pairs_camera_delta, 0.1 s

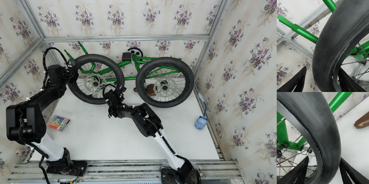R -168 7 998, -9 -51 86, 77 51 38, 75. L -439 -139 882, -9 -55 83, 87 37 33, 75. Camera 840, 0 -67 -74

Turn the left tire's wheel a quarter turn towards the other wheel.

R: position x=+4 y=+17 z=+13 rotation rx=-2.2 ry=+1.4 rz=-0.6 grip=+1 | L: position x=+0 y=+16 z=+19 rotation rx=-3.3 ry=+1.5 rz=-1.8 grip=+1
